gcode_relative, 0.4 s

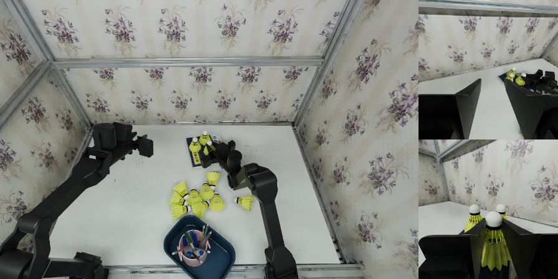R 539 -84 73, 81 59 0, 59 -81 -1, 20. L 429 181 267, 86 -32 -40, -33 -94 4, 41. Camera -113 -68 889, 64 -2 -77, -1 -100 1

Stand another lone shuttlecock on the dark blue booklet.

T1 G91 G1 X0.1 Y-0.5 Z-1.0 A-0.1 B0.0 C-0.1 S43.2
T2 G91 G1 X0.0 Y0.0 Z0.0 A0.0 B0.0 C0.0 S41.7
